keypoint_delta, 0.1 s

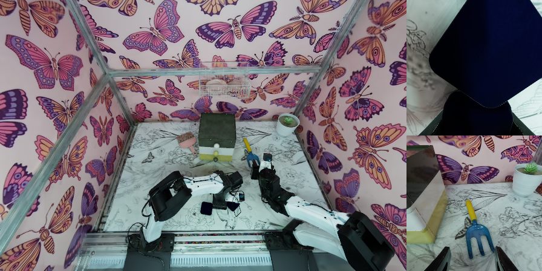R 269 741 426, 7 29 95, 100 1 -7, 50. L 68 884 283, 1 100 1, -9 1 -100, 58. Camera 898, -1 78 63, 100 2 0

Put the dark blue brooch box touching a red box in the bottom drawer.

R500500500504500500496500500 L497487499498500539490501457
